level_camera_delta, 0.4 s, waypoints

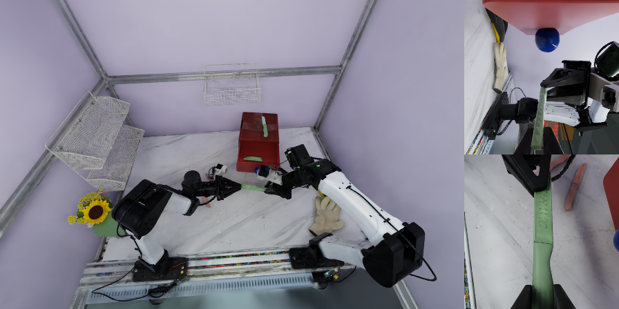R 128 654 353, -62 78 13, 21 0 98, 17. L 11 669 372, 100 0 5, -1 -100 3, 7. Camera 847, -1 78 63, 100 2 0

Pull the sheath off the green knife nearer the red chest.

R526513487494503491483 L480501526500487500493
